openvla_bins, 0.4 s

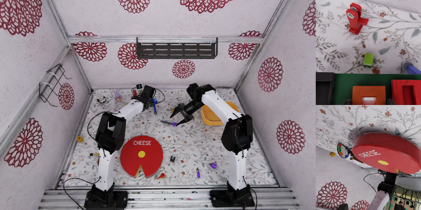R 94 83 851, -71 61 36, 55 79 -26, 46. L -105 -16 1025, -19 -6 98, 96 -23 17, 31. Camera 885, 0 -64 -77

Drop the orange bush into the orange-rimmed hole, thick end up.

128 128 128 128 128 128 137 129 128 128 128 128 127 166
